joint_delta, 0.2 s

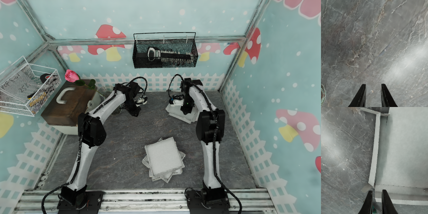R joints 8 136 128 -80 -1 -63, 464 -243 89, 3 1 -100, 94 -35 2, 13. L joints -25 143 137 -76 2 22, 463 86 74, 10 -9 -99, -72 -70 -1, 20. Camera -53 -79 796, 62 0 -78, 0 -100 0

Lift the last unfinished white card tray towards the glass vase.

R487533525489503541501 L500500500500500500499
